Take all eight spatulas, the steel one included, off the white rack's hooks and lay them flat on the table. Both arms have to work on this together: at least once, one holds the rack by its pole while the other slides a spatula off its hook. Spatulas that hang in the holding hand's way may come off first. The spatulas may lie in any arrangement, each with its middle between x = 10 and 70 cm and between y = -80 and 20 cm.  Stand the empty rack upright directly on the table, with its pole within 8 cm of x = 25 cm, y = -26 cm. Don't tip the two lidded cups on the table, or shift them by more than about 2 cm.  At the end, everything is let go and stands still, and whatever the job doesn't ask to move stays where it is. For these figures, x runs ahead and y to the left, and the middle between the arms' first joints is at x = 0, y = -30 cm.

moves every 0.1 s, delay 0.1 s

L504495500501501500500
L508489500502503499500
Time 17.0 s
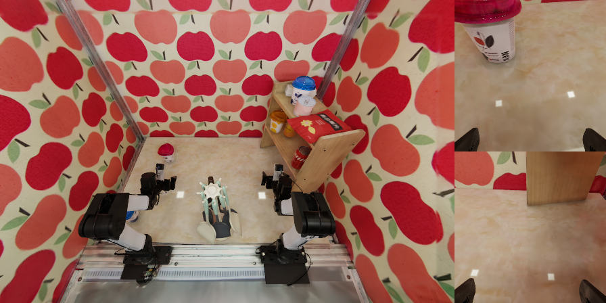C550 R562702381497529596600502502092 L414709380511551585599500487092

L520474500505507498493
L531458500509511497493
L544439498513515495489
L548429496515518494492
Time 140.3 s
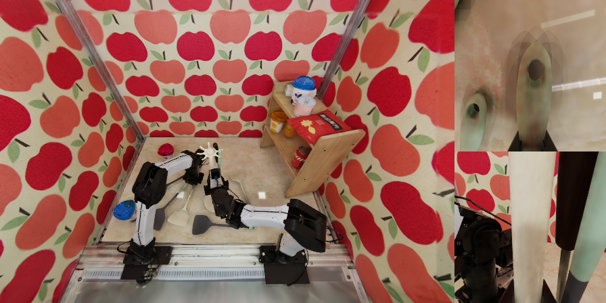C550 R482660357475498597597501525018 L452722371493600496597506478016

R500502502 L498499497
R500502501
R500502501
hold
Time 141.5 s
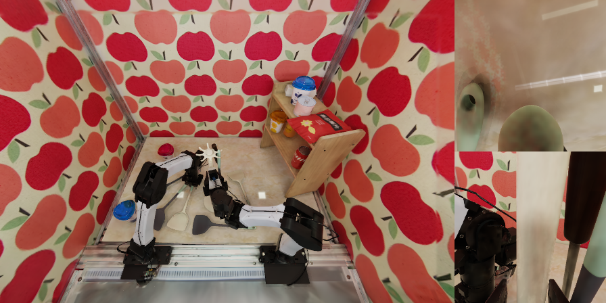C550 R480662358474499597597497526035 L451722369492599491597506477028

R502493499 L502498503
R504493490 L502485502
R507493482 L501472501
R510492469501500503500 L498453508508500499500
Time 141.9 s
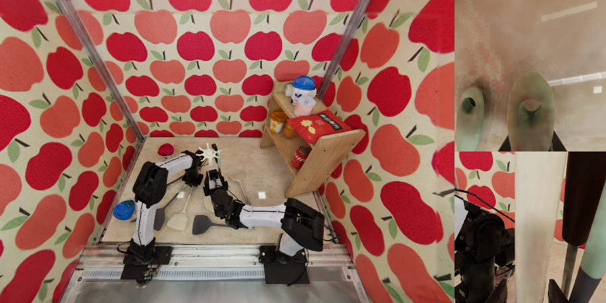C550 R481661357474499597597497526035 L451722369492599492597506478028

R510493461501498503500 L495437516515500498500
R507483463501491505500 L488426524527500499500
R504473470502485506500 L482423530535500501500
R501463480504478508500 L479425530541499502500
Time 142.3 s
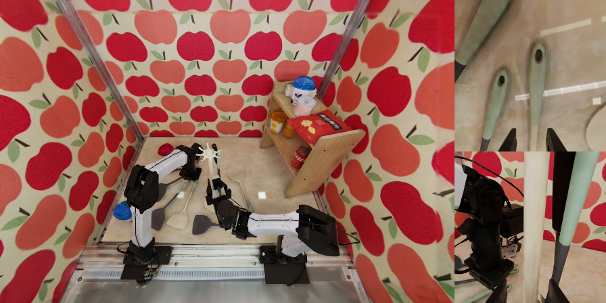C550 R484657345469496595595501531035 L450705373495600507598506479028

R494460483505471507500 L478430529542498504500
R492468486506467503500 L481431527544497504500
R493474488506467500500 L484428526545496504500
R494484488506467496500 L488424518547496503500
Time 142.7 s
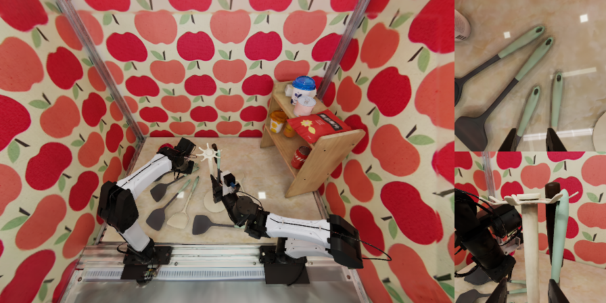C550 R487640342450484585586508551035 L443684377493589544598515485028

R495492487504467493500 L493419512548495502500
R499500489502469491500 L499417502549495501505
R502505490500471490500 L503416495549494499505
R507510492496473489500 L510419482549494495500
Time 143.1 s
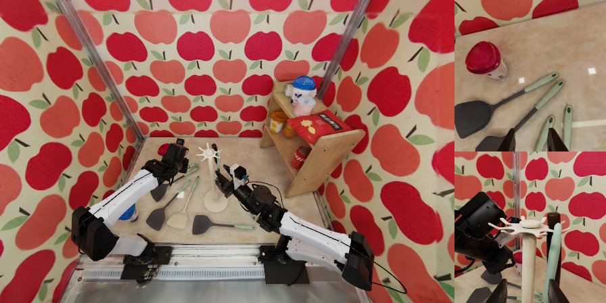C550 R492634342432481571572501569035 L441665376491563577597521494031

R512512494493475489500 L515421471549494491500
R512511494491478491500 L526431458544497487500
R511507492491480493500 L533438449540499484500
R504506489492483496500 L540452444530502483500
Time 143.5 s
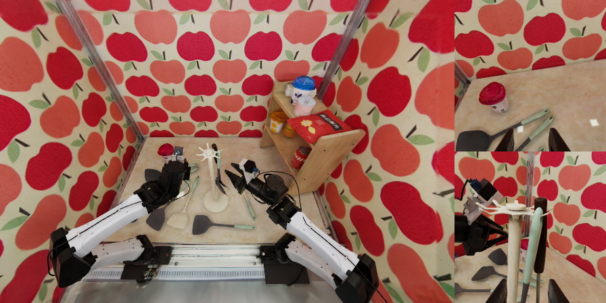C550 R500638345421492561561497579035 L450648363497527596598517498032

R501503489493486497500 L542463441523504483500
R497500490495490499500 L537473443515506485500
R496496492497492500500 L532481445510507487500
R497494494499495501500 L524484455506506490500
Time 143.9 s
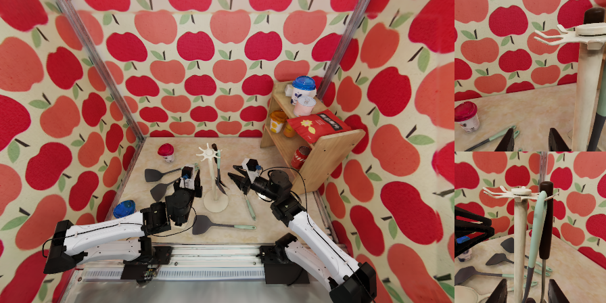C550 R502641343415499553553500585035 L468641343514507599599508485032

R498492496499497502500 L519487463504505491500
R498491498500498502500 L512491476503502494500
R498491498 L509495484502500495500
R498493499 L504496491502499497500
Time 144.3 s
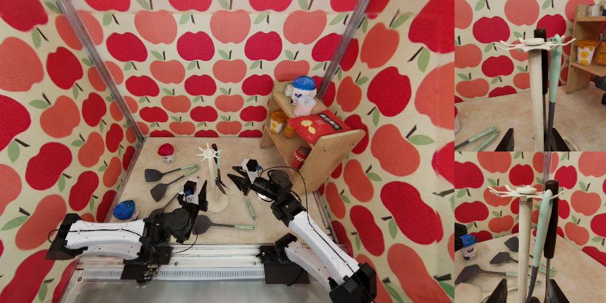C550 R501641342414499551551500586035 L475639331523502597597503477032

R499496499 L502497495501499497500
L500497498
L500497498
L500498498
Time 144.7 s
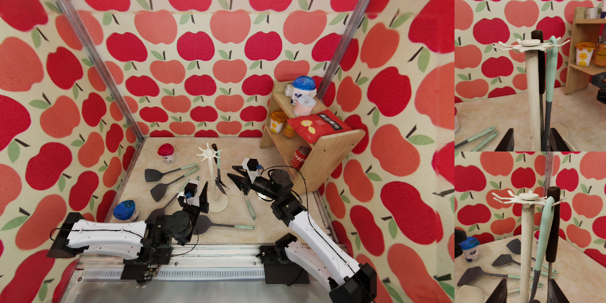C550 R501639342413498550550501587035 L475638330523501597597502477032

L501498498
L501498498
hold
hold
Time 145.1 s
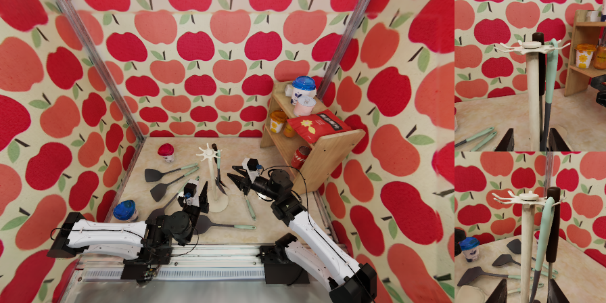C550 R501639342413498550550501587035 L475638330522500598598501478032

hold
hold
hold
L501505502
L502508505
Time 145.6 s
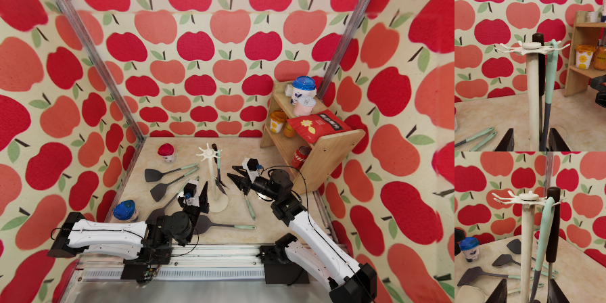C550 R501639342413498550550501587035 L476638329522500598598500478032

L504519512500501499500
L507526517
L509535525499501497500
L512537528499503495500
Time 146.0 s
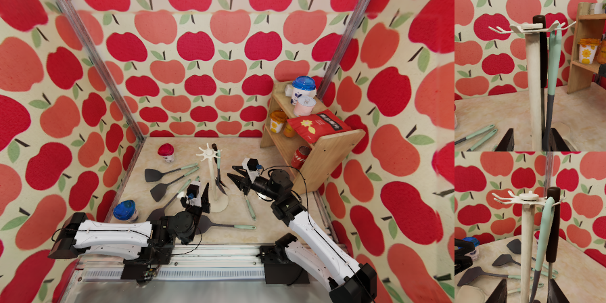C550 R501639342413498550550501587035 L476645333521501598598502479032

L513532531500504492500
L514525532500504490500
L515510533500504489496
L515499533501505490500
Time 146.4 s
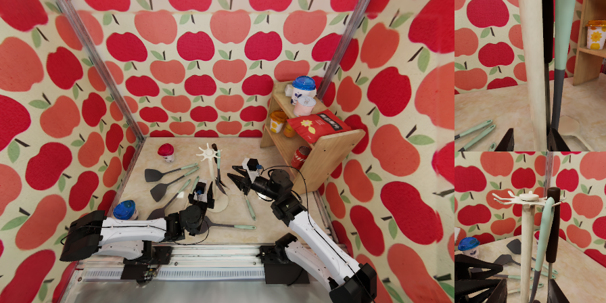C550 R501639342413498550550501587035 L479659343520503598598505480032

L513492530501504490500
L514487526501504491500
L513485518502504491500
L509486512502503492500
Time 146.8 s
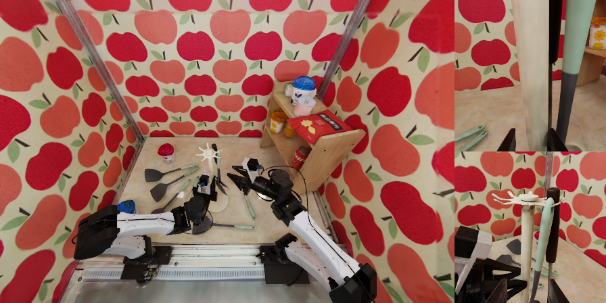C550 R501639342413498550550501587035 L481662352521503598598502479029

L506488507501503494500
L504488505501502494500
L503488505501501494500
L502488505501501495500
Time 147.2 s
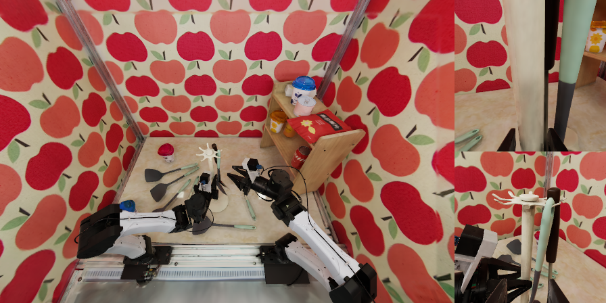C550 R501639342413498550550501587035 L483662353523502597597501477029

L502488505501500495500
L502490504501500495500
L501494502500500496500
L500498501
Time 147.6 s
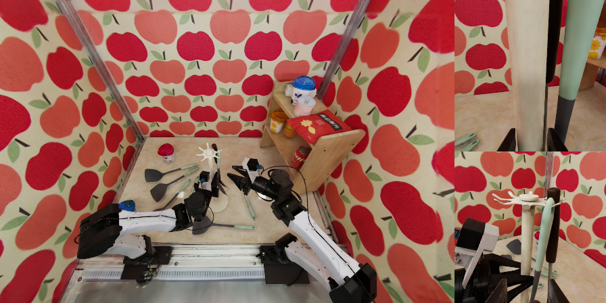C550 R501639342413498550550501587035 L483659354523500597597497477029

hold
hold
hold
L500501500500500501471
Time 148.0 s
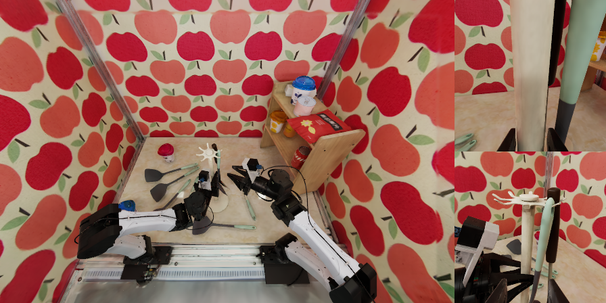C550 R501639342413498550550501587035 L483659354524500597597495476029

L500501500500500501471
L501501500500501501483
L501501500500501501483
L501501500500501501483
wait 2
L501497499501501499490
L501494499501501498490
L500483499503500493490
L499471499505500488490
L498459498507500484490
L496447498509500480490
L496438497510501479490
L495430497511501478490
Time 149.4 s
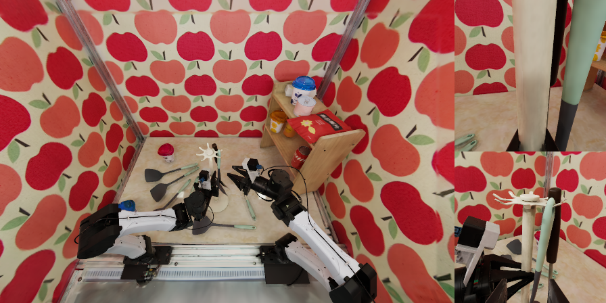C550 R501639342413498550550501587035 L483658354524500597597496476018

L493424496511504477490
L490417495512506476490
L488412495515511475490
L489409494517516474490
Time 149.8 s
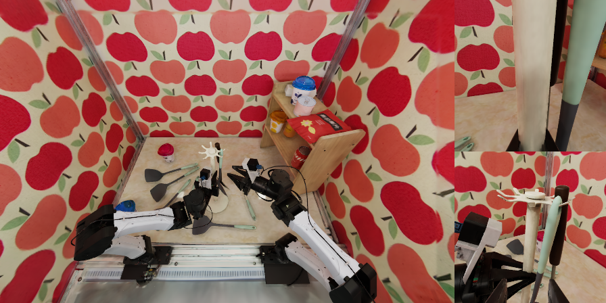C550 R501639342413498550550501587035 L484657354530502595595498470018

L491409492520523475490
L492412488522528477490
L495418484523532480490
L497424480524535483490
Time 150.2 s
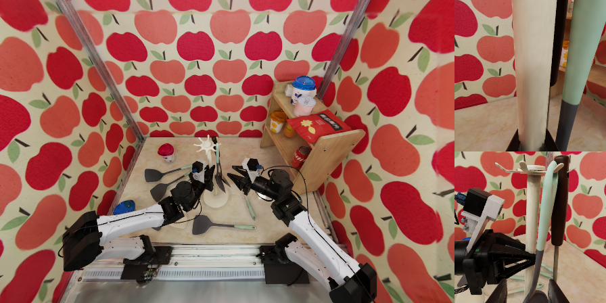C550 R501639342413498550550501587035 L482649357547498588588494453018

R498499500 L501429477524537486490
R497499500500502500500 L503429474526538488490
R494497499501506501500 L505430471526539489490
R491496497501510501500 L506431470527539489490
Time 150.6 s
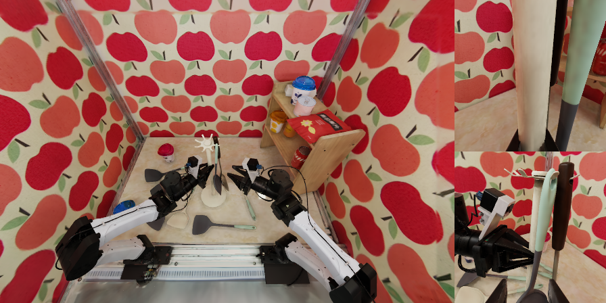C550 R501638342414498550550501586035 L482651359572500570570494429018

R490497497501514501500 L507436472526539490490
R494496499501519501500 L509440476526538491490
R500498500500523501495 L508437478527534490490
R505500501500525501495 L507434478529530488490
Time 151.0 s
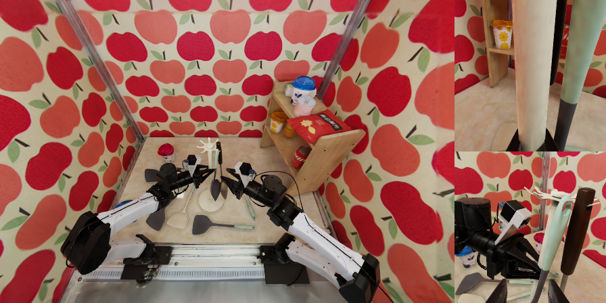C550 R494638338417497556556501583034 L483657357591506542543490410018

R511503502499526500500 L505435480530524487490
R514506502499526499500 L503441483529519487490
R515509503498523498500 L502450487527512488490
R515511503498520497500 L501458491524507489490
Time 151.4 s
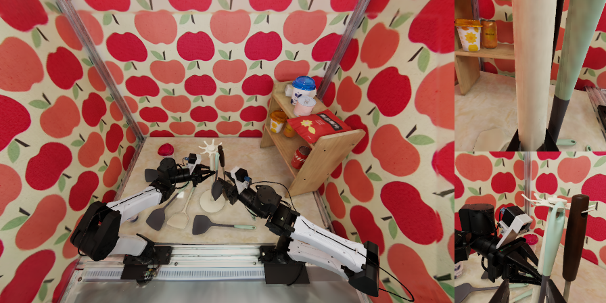C550 R493636335428495570570502572031 L484657355598503521521491403018

R514511505499516497500 L501467494519504491490
R512511504499513497500 L500477497515501493490
R509511504499509497500 L500486498510500495490
R506511502499506497500 L499496499506499497490
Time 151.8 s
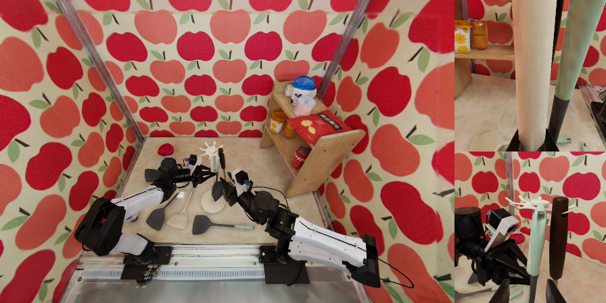C550 R496637335438496579579502562031 L485658354599502516516492402018

R504511501499503497500 L499500500503499498506
R502510500499502497500 L500503501501499499500
R501510500499501497500 L500503502
R500507499 L500503502
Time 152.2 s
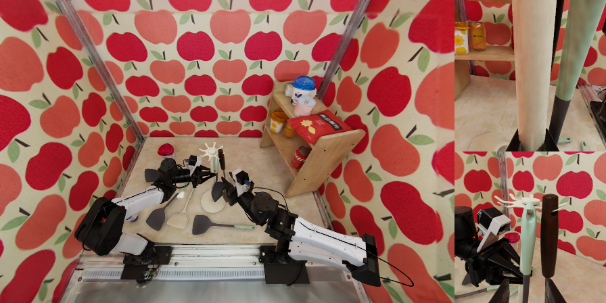C550 R497638336441497581581501559031 L485658353599501515515493401018

R500505499 L499503502
R500503499 L499503502
L499503502
L500503502
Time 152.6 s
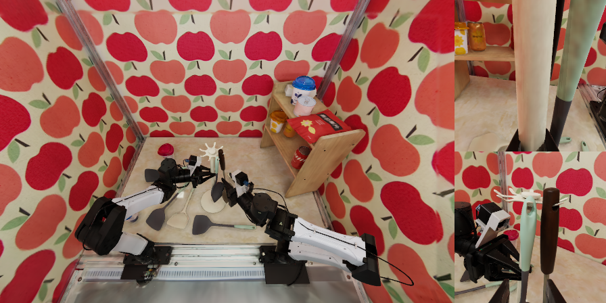C550 R497639336442498581581500558031 L485658353599501514514493401018

L500503502
L500502503
L500502503
L500502503
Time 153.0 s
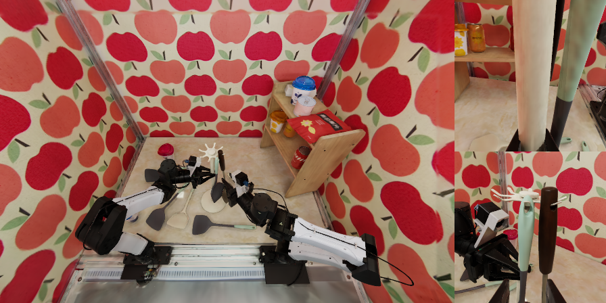C550 R497639336442498581581500558031 L485658353599500514514494401018

L500502503
L500502503
L500502502
L500502502
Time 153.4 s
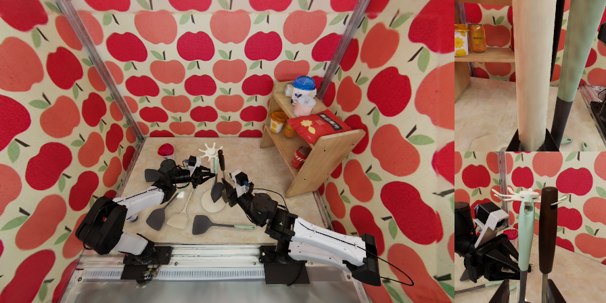C550 R497639336442498581581500558031 L485658353599500514514494401018

L500502501
L500502501
L500502501
L500502501
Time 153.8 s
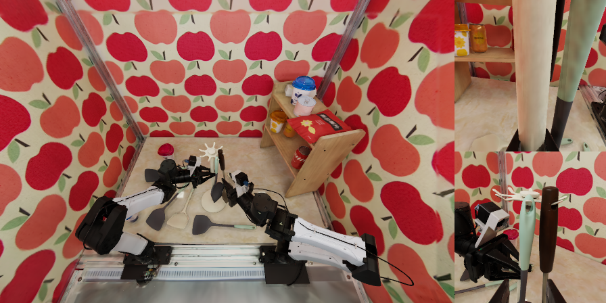C550 R497639336442498581581500558031 L485658353599499515515494401018

L500502500
hold
L500502500
L500502500
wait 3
R498500503
R496501506500499501500
R489502514499497501500
R483502520499494503500
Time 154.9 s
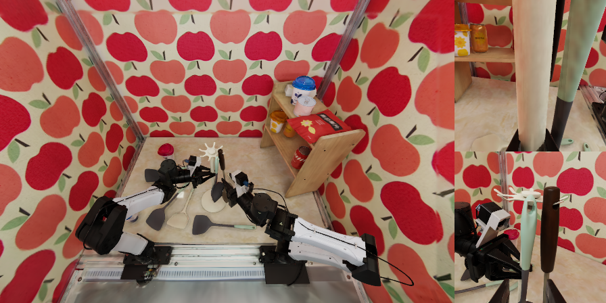C550 R497639336441498581581500559031 L485658354599499516515494401018

R476503526499492503500
R471498526499490506500
R472490522500489508500
R475481518501490510500
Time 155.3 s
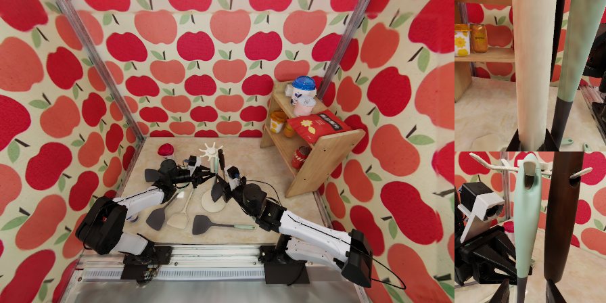C550 R491648345438506578578499562031 L485658354599499516515494401018

R481475512502492511500
R486476509503494510500
R491479505503496508500
R495482504502497506500
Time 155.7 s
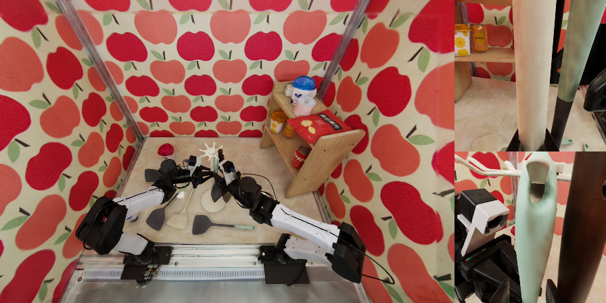C550 R485647349433503574574503567031 L485658354599499516515494401018

R497482503502498506500
R498483504502499505500
R498484504502500505500
R499485504502500505500
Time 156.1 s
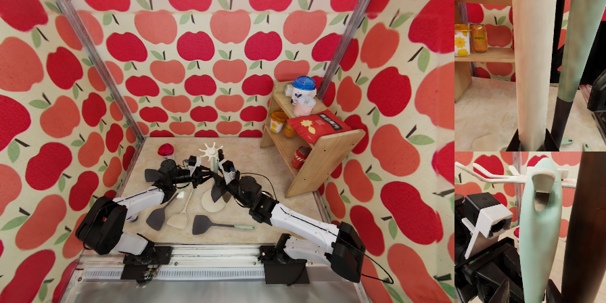C550 R484646349431502572573504569031 L485658353599500515515494401018

R499487504501500504500
R500492503
R500497502
hold
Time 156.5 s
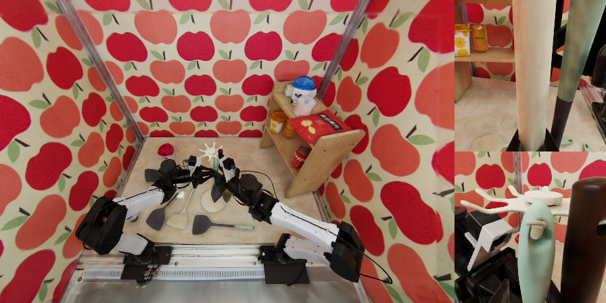C550 R484642350431499572572505569031 L485658353599500515515494401018

hold
hold
hold
R502502502500501500469
R503502502500501500469
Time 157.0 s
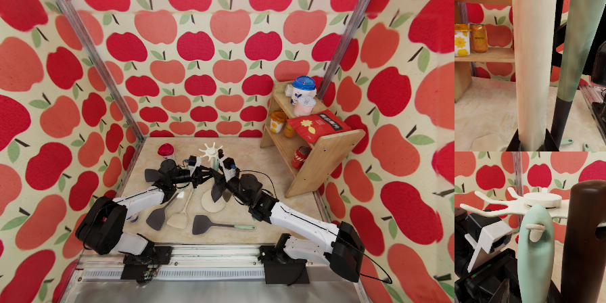C550 R484642350431499573572506569024 L485658353599500516515494401018

R501502500500500500484
R500502500500500500484
R502501500499506499484
R503500499498511499490
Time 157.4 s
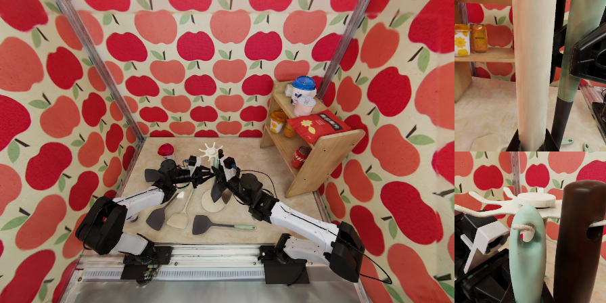C550 R485642351432499573573506568016 L485658353599500516515494401018

R505498498497515498490
R507496497495517497490
R510495494494513496490
R512495491493509495490
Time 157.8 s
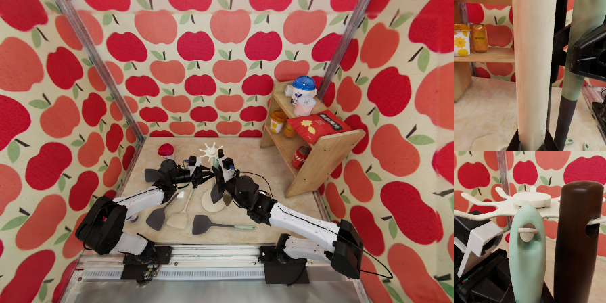C550 R485642350441502581580507559016 L485658353599500516515494401018

R513496488492505493490
R515495485491503493490
R516494483491502493490
R516495481491502493490
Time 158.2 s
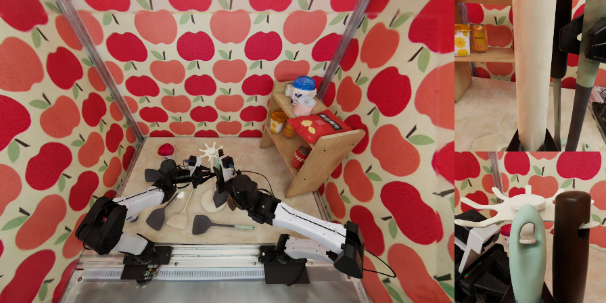C550 R487640348445512583584507555016 L485658353599500516516494401018

R518494478493502494490
R519494477493501494490
R520495479495501495490
R518496482495502495490
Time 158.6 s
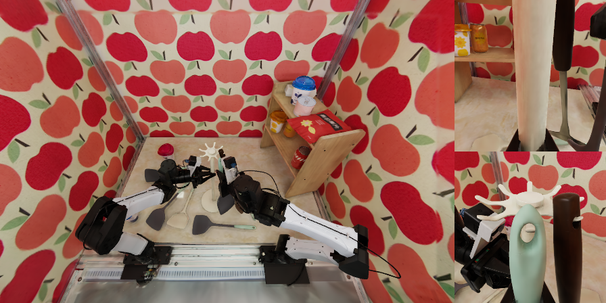C550 R491638342445520581584507554016 L485658353599500516516494401018

R515500486497502495490
R511501489497502496490
R509501493499501497490
R507498495
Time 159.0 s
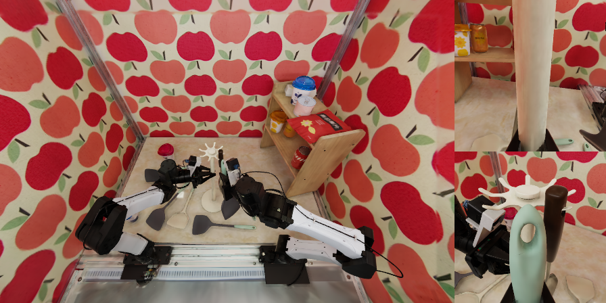C550 R494638339447525581584506553016 L485658353599500516515494401018

R506496495
R506495496
R505494496
R504495497
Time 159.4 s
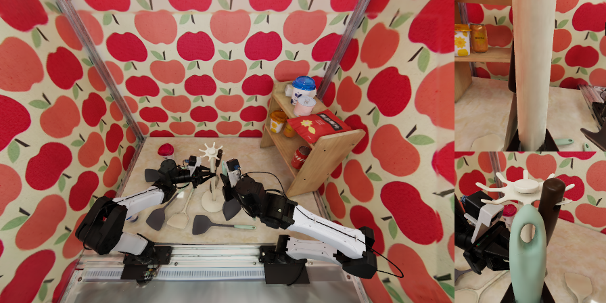C550 R495638338447526581585506553016 L485658353599500516515494401018

R502497498
hold
hold
hold
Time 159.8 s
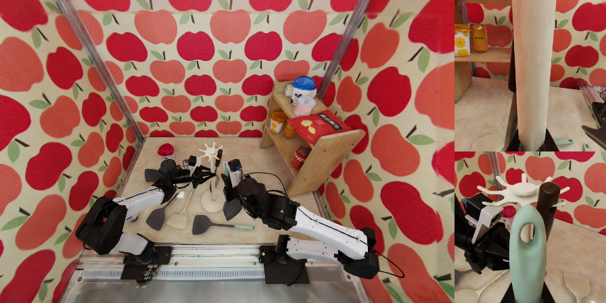C550 R495637338448526581585505553016 L485658353599500516515494401018

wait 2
R504497504500503500490
R509494509500505500490
R522487522500512501490
R532483534500518501490
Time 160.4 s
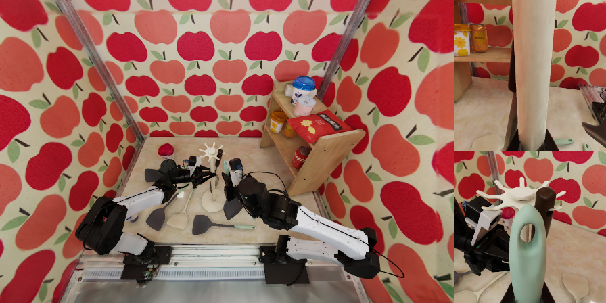C550 R497635338449525582586506551016 L485658353599500516515494401018

R546479546499525501490
R551478550498529501490
R555480550496530502490
R556482549495530503490
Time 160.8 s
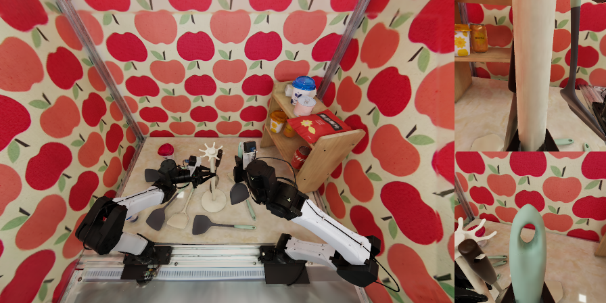C550 R511625353471522593596509527016 L485658353599500516515494401018

R553487553492530506490
R549491558489530509490
R534507566485527514490
R522523570482523518490
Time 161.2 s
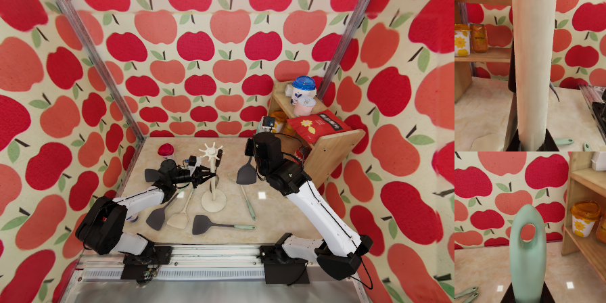C550 R529615371502525597598517494016 L485658353599500516515494401018

R505545567479517521490
R492560563477512524490
R483571554476509526490
R479576548476508527490
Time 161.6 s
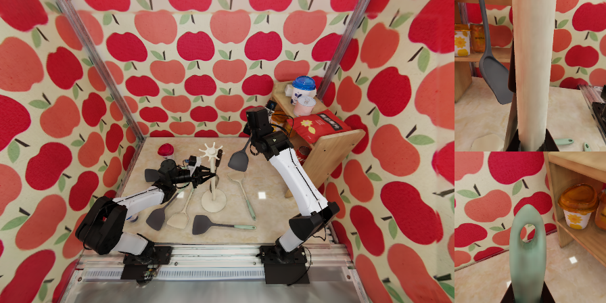C550 R531623394515542590590532470016 L485658353599500516515494401018

R478581539476509527490
R478584533475509527490
R480588526473511527490
R482589522472512527490
